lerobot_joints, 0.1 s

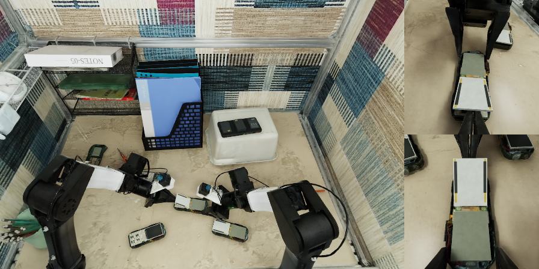R joints 23 103 41 3 -42 -49, 273 -65 21, 7 77 -64, 99 -11 -2, 53. L joints -19 110 49 -4 59 58, 282 54 38, -8 -88 -47, -100 5 8, 0. Camera -101 -67 879, 64 3 -77, 6 -100 1
{"right_j1.pos": 23.1, "right_j2.pos": 103.0, "right_j3.pos": 40.5, "right_j4.pos": 2.8, "right_j5.pos": -42.5, "right_j6.pos": -48.7, "right_grip.pos": 59, "left_j1.pos": -19.2, "left_j2.pos": 110.2, "left_j3.pos": 49.0, "left_j4.pos": -4.1, "left_j5.pos": 59.0, "left_j6.pos": 57.9, "left_grip.pos": 0}

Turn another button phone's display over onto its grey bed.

{"right_j1.pos": 23.1, "right_j2.pos": 103.0, "right_j3.pos": 40.5, "right_j4.pos": 2.8, "right_j5.pos": -42.5, "right_j6.pos": -48.7, "right_grip.pos": 49, "left_j1.pos": -20.2, "left_j2.pos": 109.1, "left_j3.pos": 46.8, "left_j4.pos": 8.0, "left_j5.pos": 66.1, "left_j6.pos": 51.8, "left_grip.pos": 0}
